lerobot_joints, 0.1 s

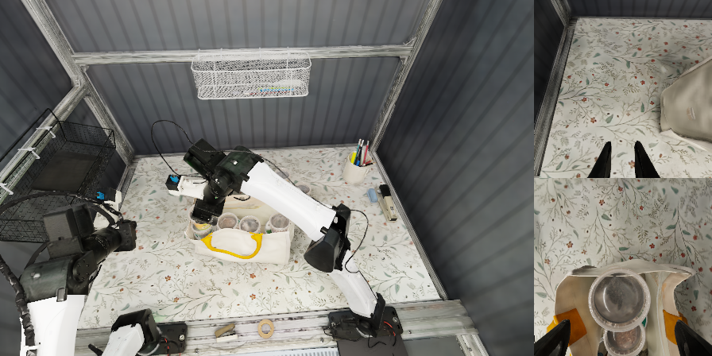R joints 54 127 142 -75 -7 -24, 278 133 254, 18 48 -86, 98 -19 10, 85. L joints 9 42 56 -56 7 6, 225 322 262, 75 0 -66, 0 -100 0, 21. Camera -115 -22 825, 64 -4 -76, -7 -100 -1
{"right_j1.pos": 54.3, "right_j2.pos": 126.6, "right_j3.pos": 142.2, "right_j4.pos": -75.5, "right_j5.pos": -7.0, "right_j6.pos": -23.9, "right_grip.pos": 92, "left_j1.pos": 8.9, "left_j2.pos": 41.7, "left_j3.pos": 56.4, "left_j4.pos": -56.4, "left_j5.pos": 7.0, "left_j6.pos": 5.9, "left_grip.pos": 23}

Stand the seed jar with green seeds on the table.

{"right_j1.pos": 55.4, "right_j2.pos": 131.0, "right_j3.pos": 144.6, "right_j4.pos": -75.6, "right_j5.pos": -5.7, "right_j6.pos": -24.5, "right_grip.pos": 93, "left_j1.pos": 8.9, "left_j2.pos": 41.7, "left_j3.pos": 56.4, "left_j4.pos": -56.4, "left_j5.pos": 7.0, "left_j6.pos": 5.9, "left_grip.pos": 23}
